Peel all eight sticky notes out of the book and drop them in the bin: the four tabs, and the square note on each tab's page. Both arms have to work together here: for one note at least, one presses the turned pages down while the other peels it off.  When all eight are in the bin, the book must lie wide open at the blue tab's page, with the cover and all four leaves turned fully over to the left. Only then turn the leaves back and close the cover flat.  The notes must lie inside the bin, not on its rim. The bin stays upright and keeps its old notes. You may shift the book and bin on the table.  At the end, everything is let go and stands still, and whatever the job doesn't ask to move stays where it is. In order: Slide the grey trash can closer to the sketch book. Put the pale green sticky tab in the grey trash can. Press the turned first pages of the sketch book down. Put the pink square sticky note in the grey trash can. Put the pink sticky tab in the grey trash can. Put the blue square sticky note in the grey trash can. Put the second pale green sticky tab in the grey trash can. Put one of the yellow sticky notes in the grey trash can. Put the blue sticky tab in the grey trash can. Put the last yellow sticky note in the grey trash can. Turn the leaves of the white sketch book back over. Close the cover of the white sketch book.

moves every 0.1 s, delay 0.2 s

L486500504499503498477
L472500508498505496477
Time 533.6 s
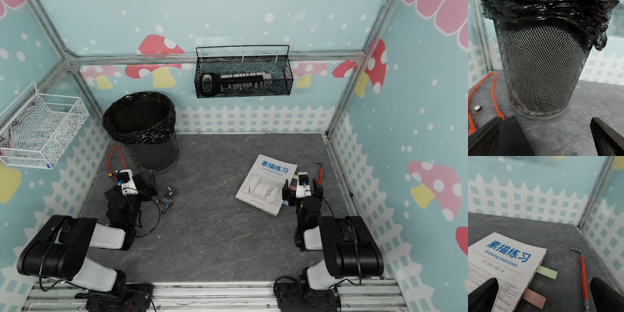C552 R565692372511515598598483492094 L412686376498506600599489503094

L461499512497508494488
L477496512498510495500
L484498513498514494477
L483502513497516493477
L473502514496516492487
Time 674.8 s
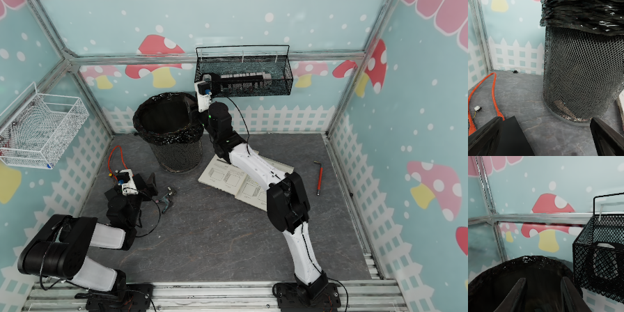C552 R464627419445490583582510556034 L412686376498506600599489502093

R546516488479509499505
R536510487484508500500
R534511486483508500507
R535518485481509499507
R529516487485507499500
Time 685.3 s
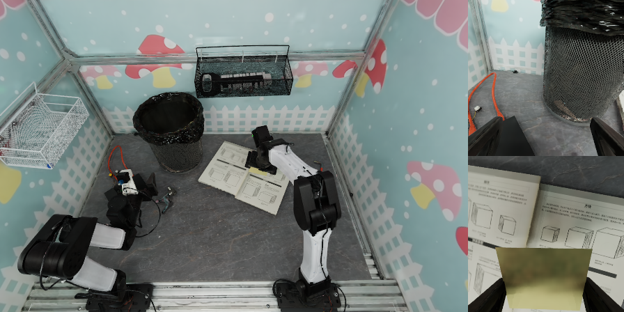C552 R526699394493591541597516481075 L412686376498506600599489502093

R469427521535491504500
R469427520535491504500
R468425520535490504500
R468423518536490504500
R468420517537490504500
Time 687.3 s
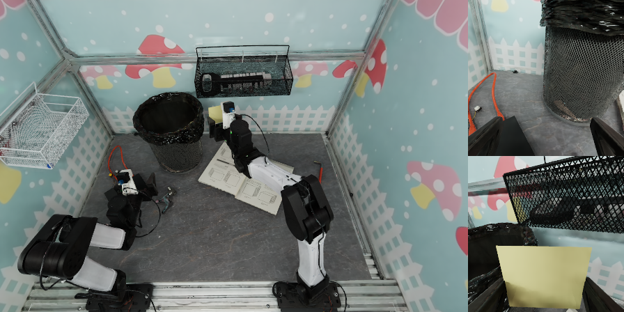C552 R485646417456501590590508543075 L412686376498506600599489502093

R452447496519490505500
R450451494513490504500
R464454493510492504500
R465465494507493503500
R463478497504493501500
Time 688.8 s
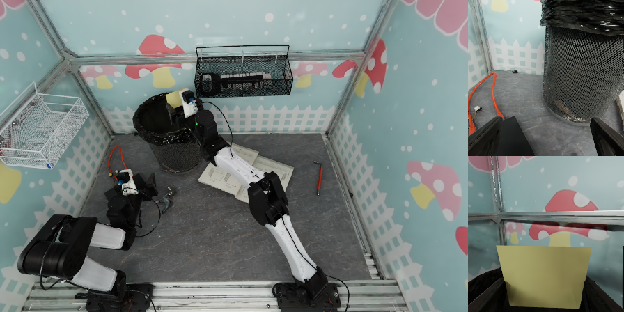C552 R448634424440479577579501561075 L412686376498506600599489502093

R487481492503497501500
R487480491503496501500
R489479491503497502500
R492481490503497502500
R494482490503497501500
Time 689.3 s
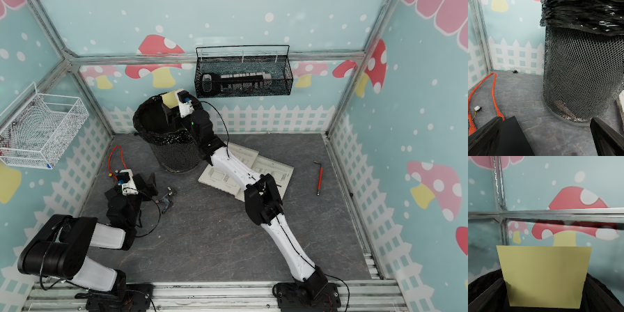C552 R443635425439479576578501562075 L412686376498506600599489502093

R495481490503498502500
R495481490503498502500
R496480490503498502500
R497481491503498502500
R498486493502498501500
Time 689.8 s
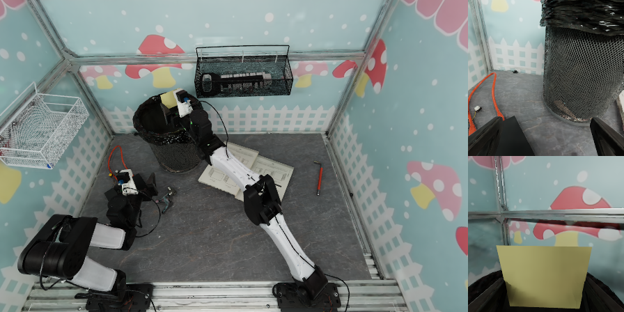C552 R442634425438479576578501563075 L412686376498506600599489502093

R500489496
R502492498
R502493499
R502494499
R502494499
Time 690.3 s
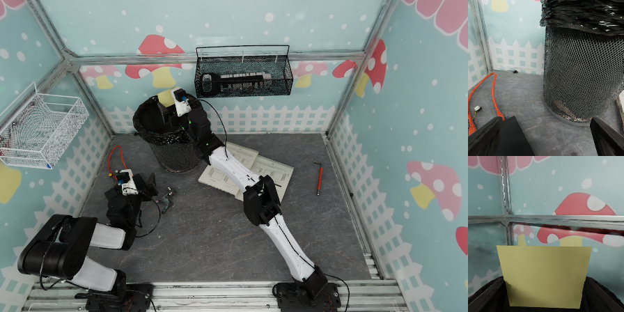C552 R441632423437478574576500565075 L412686376498506600599489502093

R502494499
R502494499
R502494499
R502494499
R502494499
R502495499
R502495499
R502495499
R502495499
R502495499
R502495499
R502496500
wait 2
R500502501
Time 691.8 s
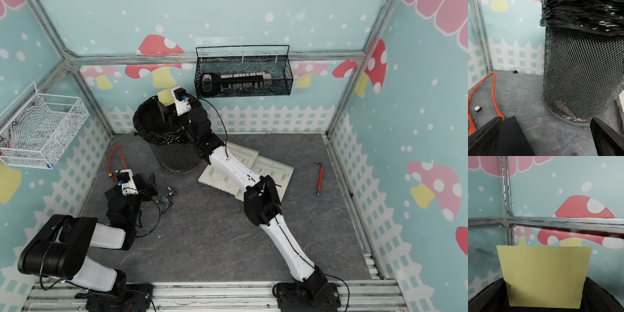C552 R441630422437477574576500565075 L412686376498506600599489502093

R500502501
R500502501500501500514
R500502501500500500509
R500502501
hold
hold
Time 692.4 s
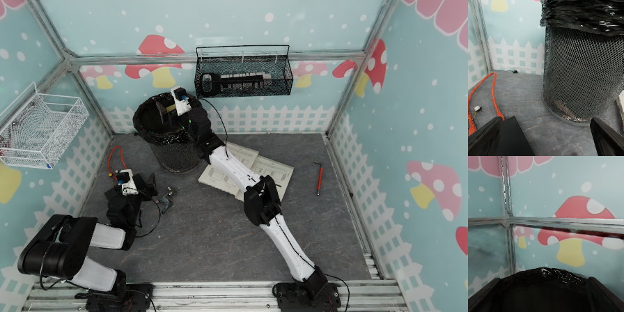C552 R441630422437477574576500565085 L412686376498506600599489502093

hold
hold
R515501499496502500500
R529500497492503500500
R541497494489504500500
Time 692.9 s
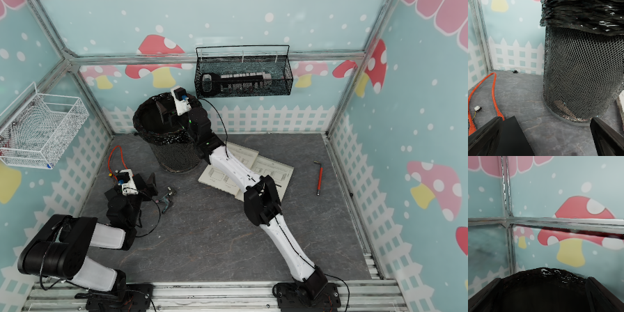C552 R441630422437477574576500565084 L412686376498506600599489502093

R536484495493504503500
R538482495493504504500 L507500500500502504500
R537493495490505503500 L514500500500503509500
R540508495485505501500 L518499500500505514500
R529511498487504500500 L516500500500504512500
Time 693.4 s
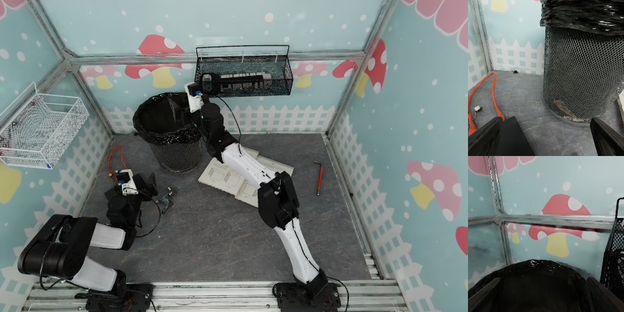C552 R455627420440485579579505561084 L413686376499506600600490502093

R532515498486505500500 L514499500501503513500
R535521496485505499500 L515499501501504514500
R541528494481506498500 L519499501501505516500
R531520496485505499500 L514498502501503513500
R531521494484505500491 L516498502501504515500
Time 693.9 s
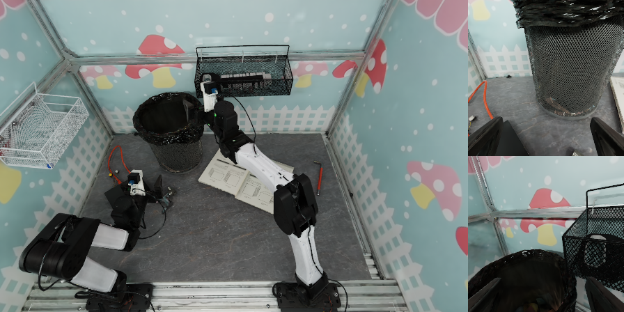C552 R469628417444495583582513556084 L420686376505506600600505494093

R531528492481506500491 L519498503502504517500
R529535491480506499495 L520499503501504517500
R530538490479507498490 L521500503501505518500
R533542490478508498490 L521499503501505519500
R531542490479508498495 L519500503501505518500
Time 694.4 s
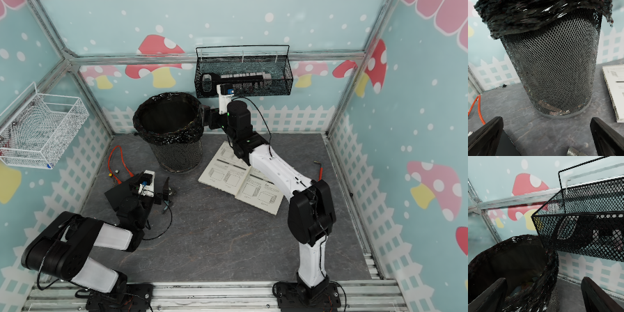C552 R481632413449509585585522548073 L427686375512506599596523487093

R530545489479508499490 L521501503500505518500
R529548487478508499490 L521501503500505519500
R528548487479508499495 L521502503500505518500
R529548486478508498490 L521501502500505519500
R530548485478508498491 L521501502500505519500
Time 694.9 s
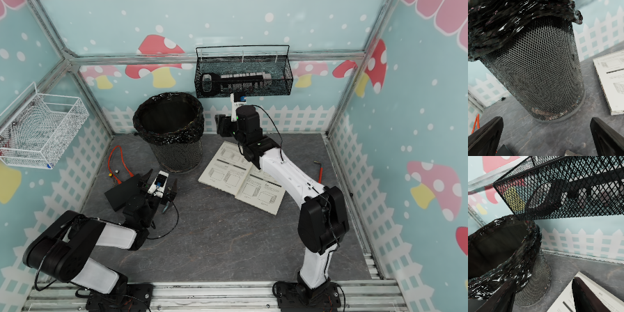C552 R492643409456528585588531536056 L435686375519507598588543480093

R529546484479508499495 L521501502500505519500
R529547483479508499490 L521499502501505519500
R529549482478508499490 L522499502501505519500
R527547482479507499495 L521498502501505518500
R528548481478507499490 L521498502501505518500
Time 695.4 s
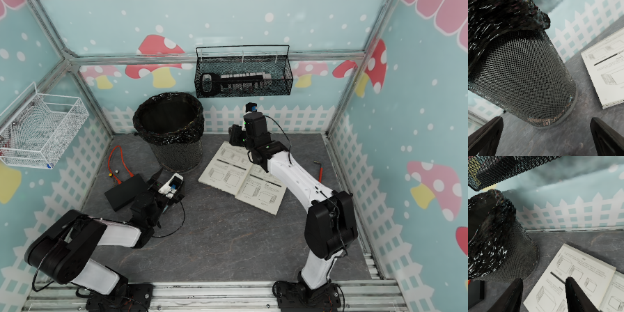C552 R502655404463544582591536522043 L443687375524511596576559474093

R528548479478507499490 L520499502501505519500
R526545479479506499495 L519499501501505518500
R526546477478506499491 L519501502501505518500
R527547477478506499491 L518502502501505519500
R526545477478506499495 L517503503501505518500
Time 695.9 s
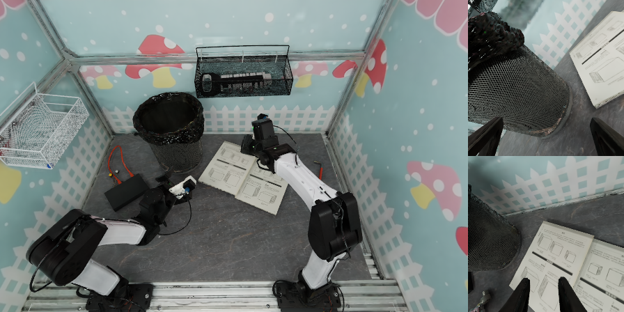C552 R514669399471563572592538504027 L451687375530516594558576469093

R527547476478507499490 L517506503501505519500
R527548475477507499490 L516510503500506519500
R525549475477506499495 L516511503500506519500
R526551475476506499491 L516513504500506519500
R526555474475506499491 L518515505500507519500
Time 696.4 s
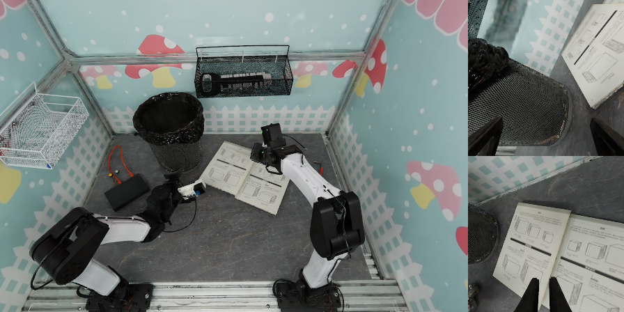C552 R523679394476575562592537490010 L457688376533520592540586467093

R524558474474506499500 L517516504500506518500
R525562472473506498500 L515519505500506518500
R524562471474506499500 L514520505501507518500
R524559471475506499500 L513521507501506517500
R518548475479504499500 L511515505501505513500
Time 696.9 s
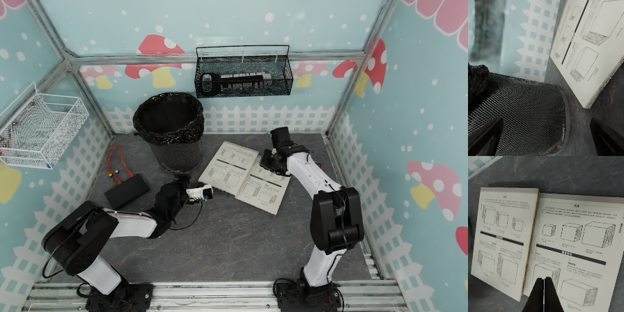C552 R534692389481586547590534474000 L462694377535528590516592465093

R514543477481503499500 L510511505502505511500
R512539477482503499500 L508509504502504509500
R511538477482503499500 L508511505501504508500
R511537477483503499500 L507510505501504507500
R510534478484502499500 L507506505502503505500
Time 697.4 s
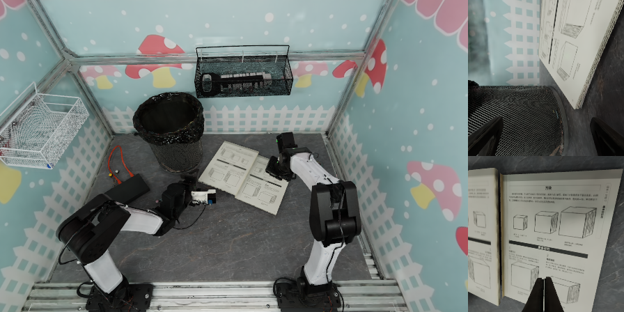C552 R541702385483592535589529465000 L463701379534533588498594465093

R508531479485502500500 L507503504502503504500
R507530479486502500500 L507502504502503503500
R506530479486501500500 L507501505502503502500
R506529479486501499500 L507502505502503502500
R506530479486501499500 L507503504501503502500
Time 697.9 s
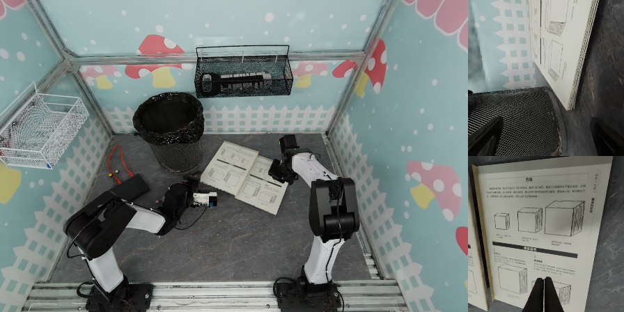C552 R544706383484594529588527461000 L464705379534536587490593465093

R505527479486501499500 L506501504
R504524481488501499500 L506499503
R503522481488500499500 L505498503
R502521482489500499500 L505499503
R502521482489500499500 L505499503
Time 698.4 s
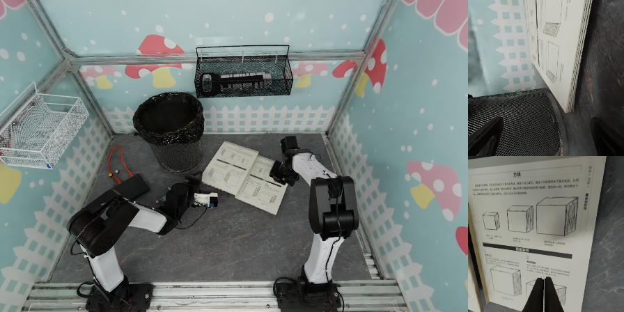C552 R545708382484595526587526459000 L464706380534537587487593466093

R502521483490500499500 L505499502
R502518485491500500500 L504499502
R501512488493500500500 L502500501
R500505494497500500500
R499501498
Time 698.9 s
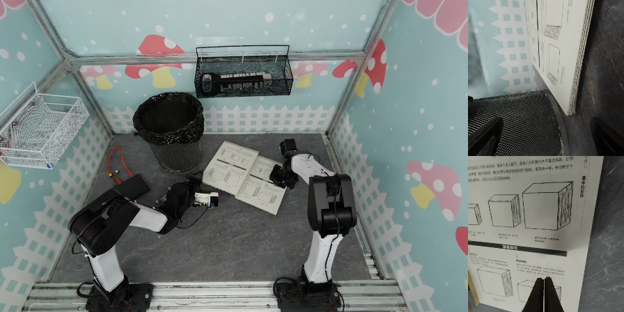C552 R546713379485597519587522457000 L465706380535536586487593466093

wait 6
R500498501
R500498501
R500498502
R500498502
R500498502
R500498501
hold
hold
hold
R500507500
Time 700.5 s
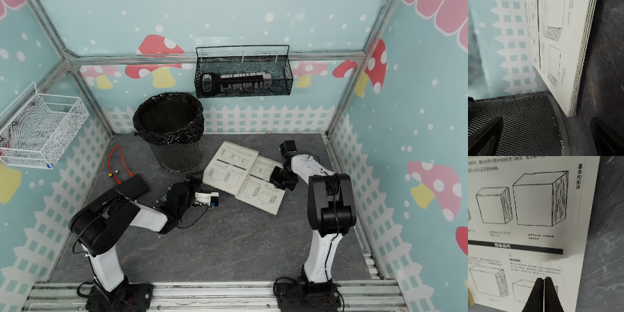C552 R546714377485597517587521456000 L466706381536536586487593466093

R500516500
R500521500 L502505504
R500523501 L505511508
R500524502 L507514511
R500525502 L508514512
R500520501 L509507513
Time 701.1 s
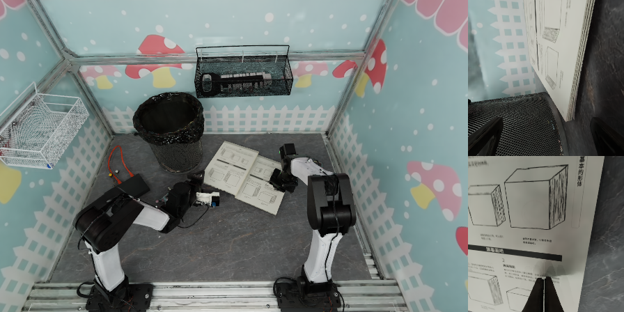C552 R546718377485597518587522456000 L467708382535537586487593466093

R500514501 L509502514
R500513501 L511500517
R500513500 L512501520
R500513500 L514501522
R501513499 L514504522
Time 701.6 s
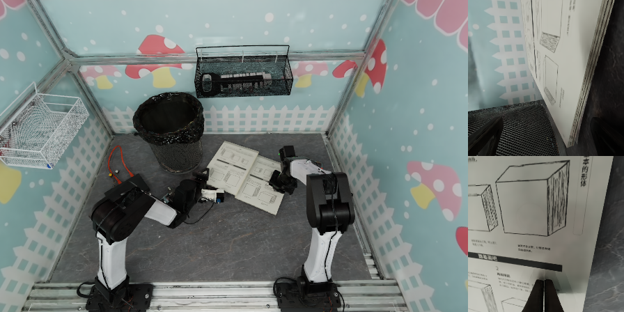C552 R546720378484597519587523457000 L471711388536535587488594468093

R501513499 L508498517
R501513498 L504486513
R501513498 L499474508
R500513497 L497462506
R500513497 L500447503504504498500
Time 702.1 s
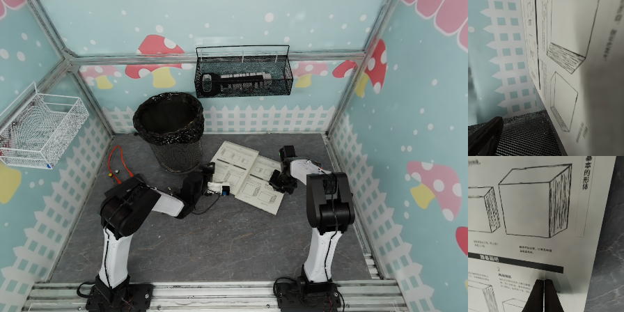C552 R546720378484597520587523457000 L476711395535538586486593465093

R500513497 L503437500507508496500
R500513497 L510432497509511494500
R501513497497500500500 L515431495510513494500
R500513497497500500500 L520433492510515493500
R500513497497500499500 L523433490511516493500
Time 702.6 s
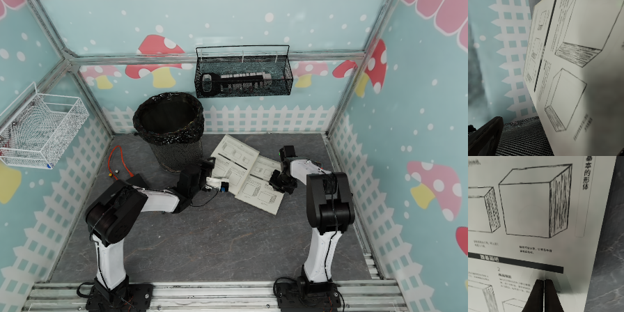C552 R546720378484597520587523457000 L477701394542538583483593466093

R500513497497500499500 L528435486511517492500
R501513497497500499500 L532435484511517492500
R500512497497500499500 L536438481511517491500
R501513497497500499500 L541440478511518491500
R501513497497500499500 L545447475510519491500
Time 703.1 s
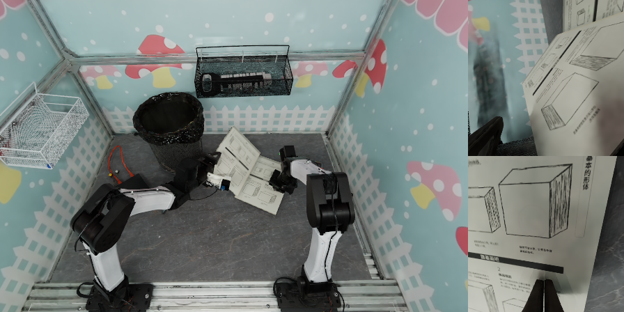C552 R546720378483597520587524457000 L483689392555533577482595473093

R500512497497500499500 L547454473508519492500
R506499494497500499500 L543464475507516493500
R511485492497500499500 L540473477505513495500
R513475490497500499500 L533484480503510496500
R523468485497500499514 L530495482502506498500
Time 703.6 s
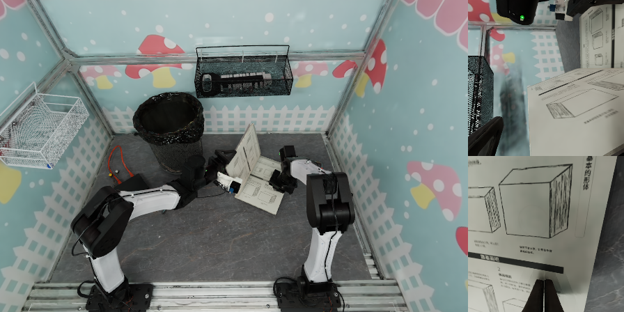C552 R546720378483597520587524457000 L500676384573522565484597484093

R531462483499500499508 L529505484500504499500
R532459486502499499505 L526509486
R531458485502498499506 L523510489
R528460482501497499509 L520509491
R522465483500497500505 L516506494
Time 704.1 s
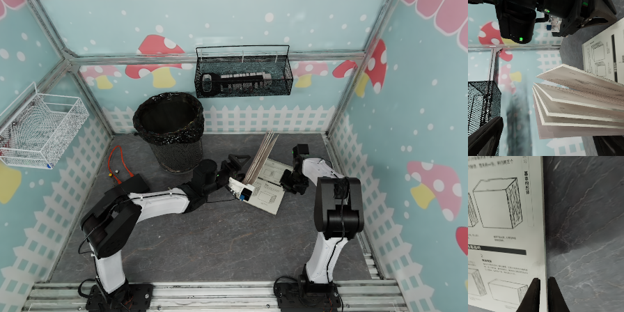C552 R557714373485597517586521454009 L512676377579520558485598487093

R517457486501497500521 L517509494500497498500
R514449490501497501521 L518511493500497498500
R508454494502497501511 L515508495500497498500
R508451492502498501521 L506503489
R508450487501498501520 L498494483500498498500
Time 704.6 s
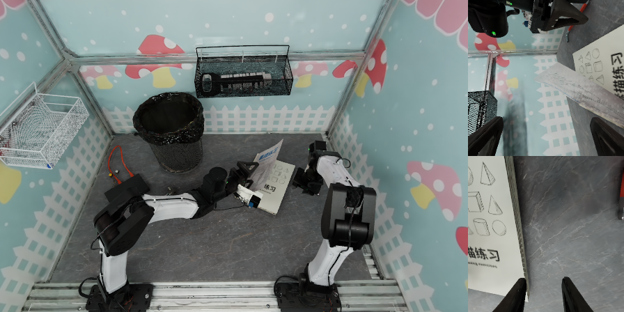C552 R566704369485598516587521454036 L520682373579520558484598488093

R506456488500498501511 L495492485500498498500
R503465491 L487484479
R498477491 L480470476500498497500
R497484492 L472457478501498496500
R497484495 L472454483500498497500
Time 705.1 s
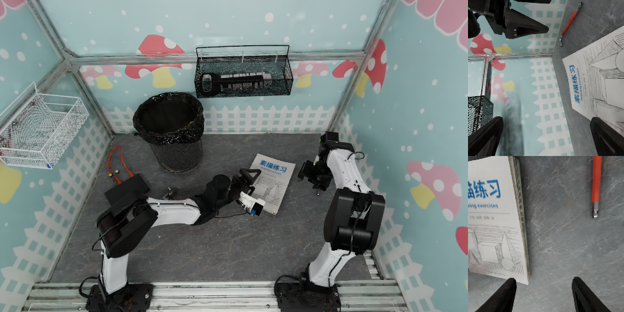C552 R570693368485597517587521455057 L520684368578522558482598487093

R498484497 L474462488
R498484499 L480482492497498501500
R499487500 L482494493496499503500
R499494500 L482500496496499503500
L481497497496498503500
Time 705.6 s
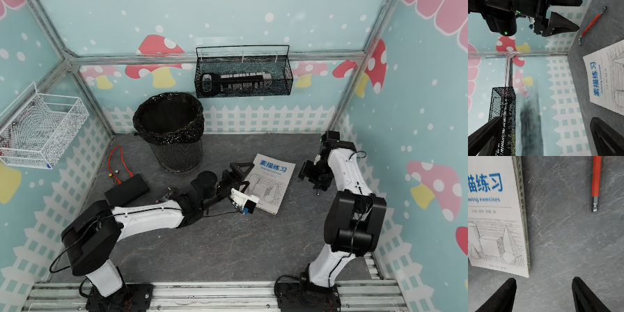C552 R569691366484597516587521456057 L514666362579514559489599492093

R500502500 L482491496497499501500
R500502500 L484489495
R500502500 L486491495
R500502501 L487493495
R500502501 L487494495
